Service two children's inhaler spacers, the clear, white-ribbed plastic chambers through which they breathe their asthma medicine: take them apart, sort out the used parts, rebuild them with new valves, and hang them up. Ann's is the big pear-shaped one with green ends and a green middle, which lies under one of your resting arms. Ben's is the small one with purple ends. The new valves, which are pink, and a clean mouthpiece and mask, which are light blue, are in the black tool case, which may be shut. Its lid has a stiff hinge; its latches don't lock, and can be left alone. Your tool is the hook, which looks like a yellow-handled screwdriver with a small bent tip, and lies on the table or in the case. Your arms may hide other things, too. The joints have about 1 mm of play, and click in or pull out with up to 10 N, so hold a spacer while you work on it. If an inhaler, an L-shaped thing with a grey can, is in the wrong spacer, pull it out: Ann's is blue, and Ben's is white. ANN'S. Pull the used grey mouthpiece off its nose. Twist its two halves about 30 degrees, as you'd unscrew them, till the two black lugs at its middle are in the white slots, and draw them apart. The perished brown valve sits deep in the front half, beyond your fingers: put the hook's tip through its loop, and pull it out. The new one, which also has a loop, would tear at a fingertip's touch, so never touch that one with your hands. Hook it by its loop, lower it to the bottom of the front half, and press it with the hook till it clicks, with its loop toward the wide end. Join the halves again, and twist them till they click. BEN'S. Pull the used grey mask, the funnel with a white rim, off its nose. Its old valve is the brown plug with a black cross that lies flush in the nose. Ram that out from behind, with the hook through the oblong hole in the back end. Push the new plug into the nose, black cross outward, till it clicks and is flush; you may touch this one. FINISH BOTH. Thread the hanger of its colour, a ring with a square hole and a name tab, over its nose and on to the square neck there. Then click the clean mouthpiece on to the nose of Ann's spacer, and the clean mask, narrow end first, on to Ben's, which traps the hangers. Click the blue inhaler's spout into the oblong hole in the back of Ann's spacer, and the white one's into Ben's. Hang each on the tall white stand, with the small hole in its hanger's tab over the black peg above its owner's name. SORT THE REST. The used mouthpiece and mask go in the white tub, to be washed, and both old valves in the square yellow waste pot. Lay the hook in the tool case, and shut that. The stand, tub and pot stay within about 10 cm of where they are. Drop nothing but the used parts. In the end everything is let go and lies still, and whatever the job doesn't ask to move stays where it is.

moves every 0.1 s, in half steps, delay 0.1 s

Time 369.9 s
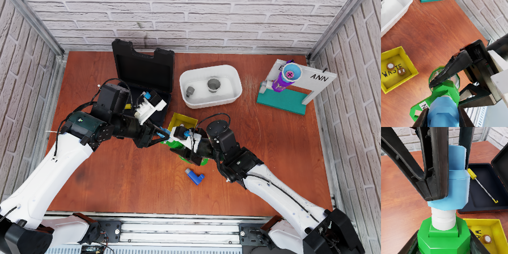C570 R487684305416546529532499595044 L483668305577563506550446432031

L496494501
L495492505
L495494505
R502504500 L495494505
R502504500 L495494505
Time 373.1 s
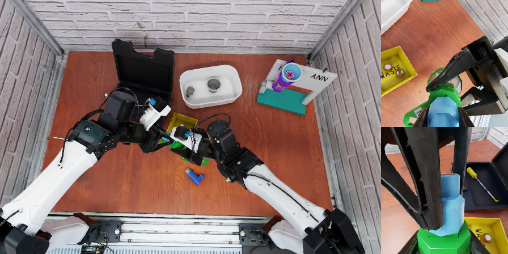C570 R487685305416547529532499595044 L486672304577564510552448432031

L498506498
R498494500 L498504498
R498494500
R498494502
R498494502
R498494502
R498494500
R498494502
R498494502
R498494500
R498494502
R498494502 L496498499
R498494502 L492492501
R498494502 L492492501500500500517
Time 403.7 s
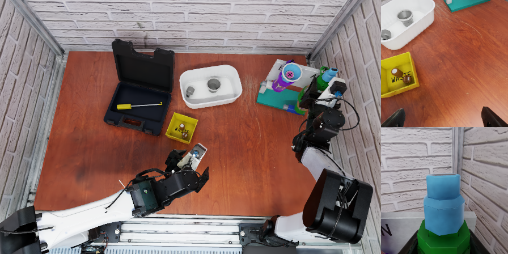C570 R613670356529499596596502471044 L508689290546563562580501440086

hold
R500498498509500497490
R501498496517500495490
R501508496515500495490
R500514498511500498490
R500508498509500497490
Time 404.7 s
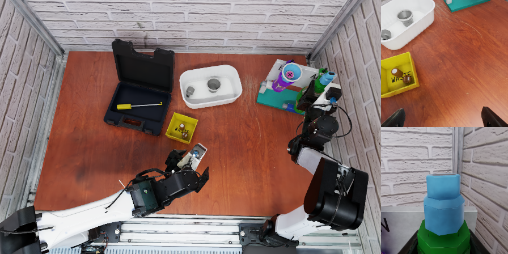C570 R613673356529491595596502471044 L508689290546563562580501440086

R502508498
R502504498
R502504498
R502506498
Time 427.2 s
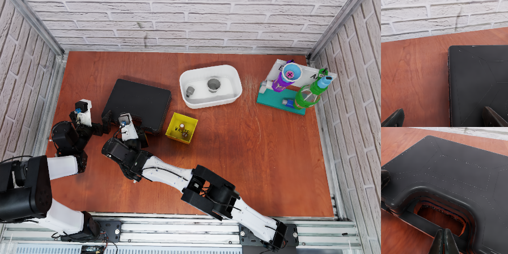C570 R447714332484548587598499518000 L415709343520533592598499479088

R498482510505502505500 L501516494
R501494506 L501516494
L501518492
R504500503 L499518492
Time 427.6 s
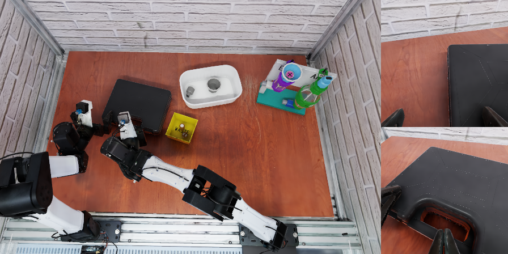C570 R446712332483546587598502518000 L415709343521531593598499478088

R504502503 L500518490
L500518488494502501500
L500520488494500501500
L500520488494500501500
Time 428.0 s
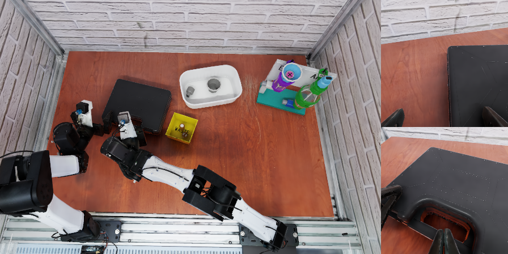C570 R446712333483545588598502518000 L415709343521530593597499478088

L500518490494500501500
L499518492492500501500
L499518492492500501500
R500504500 L499518492492500501500
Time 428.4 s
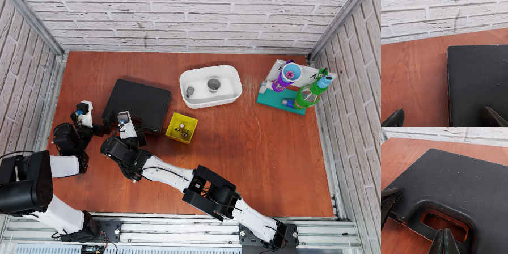C570 R446711333483545588598501518000 L415709343521530593597500478088

R500504500 L499518492492500499500
R500504500 L499518492492500499500
R500508498 L499518494492500499500
R502508498 L499516494494500499500
R502508498 L499514494
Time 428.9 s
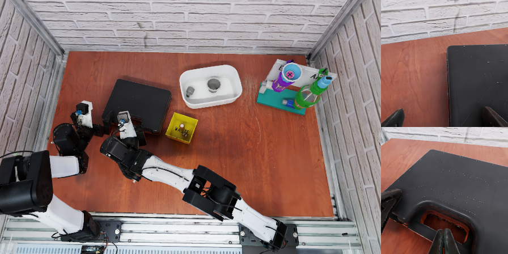C570 R446711333483545588598501518000 L415709343522530593597500477088

R502508498 L499514494
R502508498 L499514496
R502508498 L499512496
R502508498 L499512496
R502508498 L501512496
R502506500 L501512496
R502506498 L501512496
R502506498 L501510496
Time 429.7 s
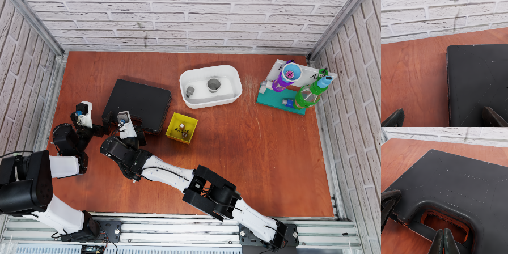C570 R446711333483545588598501518000 L415709342522530593597500477088

R500506498 L501512496
R502506500 L501512496
R502506500 L501512496
R500506500 L501512496
R500506498 L501512496
R500504500 L501512496
R500506500 L501512496
R500506500 L501512496
R500504498 L501512496
R500504500 L501512496
R502488488498500500530 L501484494492500501500
R506472477498500500530 L501458492488502500500
R508458469500500500540 L495446471490502500500
R508444467501500504530 L493436462
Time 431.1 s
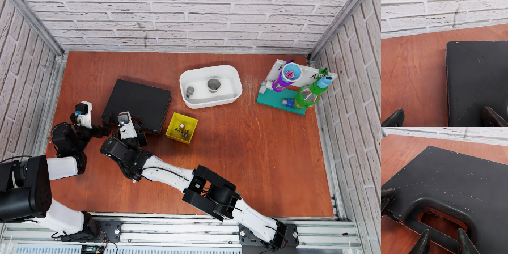C570 R448713332486547587598498518038 L415710339522539589597497477088

R500424465503500509520 L490426466508502499500
R503422474504502509536 L494416479518504499500
R505428483504504509531 L497400495528504501500
R505440485503502507516 L499390508534506502500
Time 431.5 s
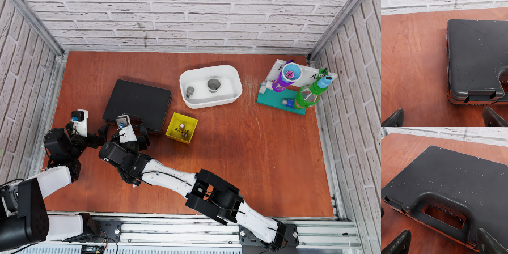C570 R447708328485547587598498518079 L412711330521548585598494480088

R503450482503502507500 L501388514538506503500
R501450484503500507500 L500390520540506503500
R499448484503500509500 L500392520538506503500
R499446484503500509500 L498390522540506505500
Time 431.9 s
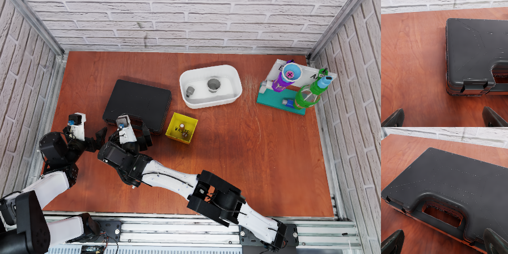C570 R448707327486547587598497518087 L412710325522549585598493479088

R499444484504500509500 L498386524540504505500
R499444486504500509500 L500390524540504505500
R498448487504500509500 L501394527540504505500
R500452490503500509500 L501398531540504505500
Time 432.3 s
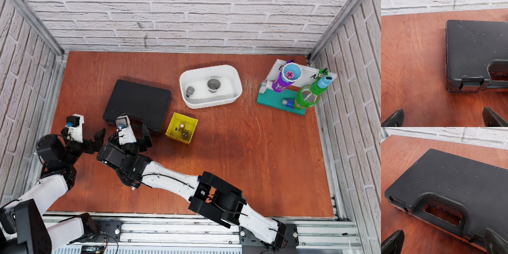C570 R448706326485547587598497518087 L412708324521548585598493479088

R500454490503500509500 L500400535538506505500
R499454492503500509500 L500398536540506505500
R499454492504500509500 L499398538540504505500
R497458493504500509500 L501396539542504505500
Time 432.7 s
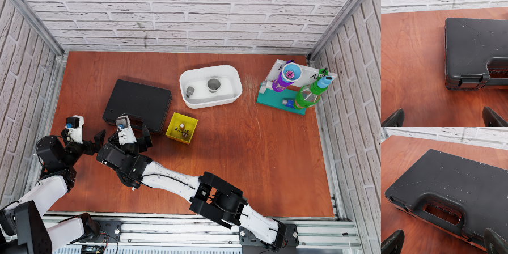C570 R449703325485547587598498518087 L412708323522548585597493479088

R497474495503500507500 L499400538540504505500
R496492497 L498414536534502504500
R498506500 L497436528526502505500
R500508502 L499460518518500503500
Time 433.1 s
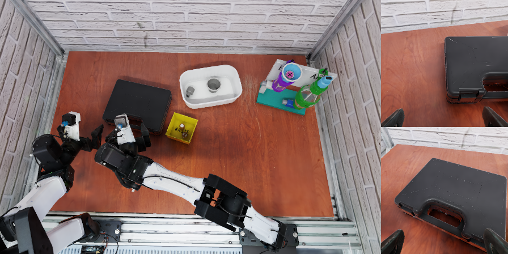C570 R448699324484545588598501518087 L412699326523539589597496477088

R500508502 L498476510512500502500
R498506502 L499486506508500501500
R498506502 L499494504
R500506502
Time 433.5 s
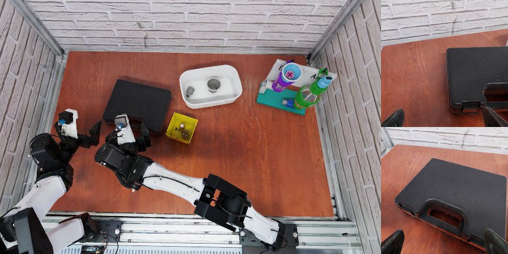C570 R448699324484545588598501518087 L411695328522533592597499477088

R500506502 L500504500
R500506500 L498506498
R500506500 L500508498
R500508500 L500508498
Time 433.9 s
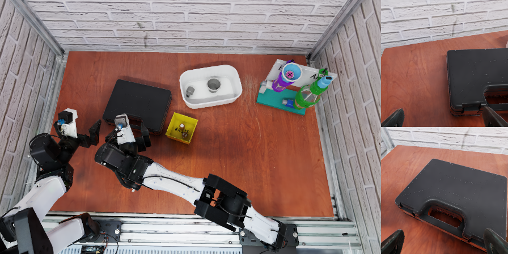C570 R448699324483545588598502518087 L411695328522532592597499477088

R500506500 L500508498
R500508500 L500508498
R500508500 L500506498
R500506500 L500506498
R500506500 L498506498
R500506500 L500506498
R500506500 L500506498
R500506500 L500506498
R500506500 L500506498
R500504500 L500506498
L502504498
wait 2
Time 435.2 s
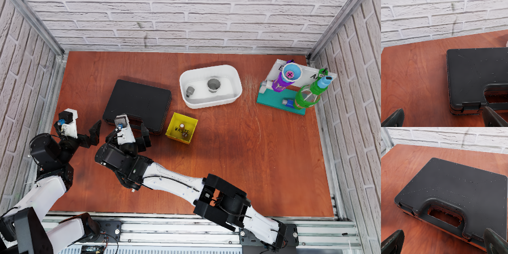C570 R448699324484545588598501518087 L411695328522533592597499477088

hold
hold
hold
hold
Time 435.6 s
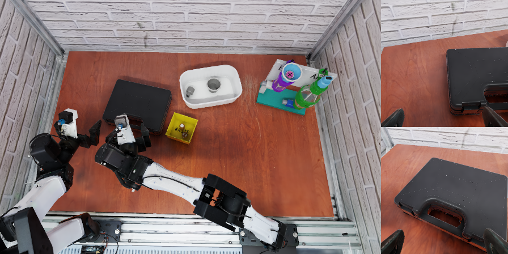C570 R448699324484545588598501518087 L411695328522533592597499477088

done
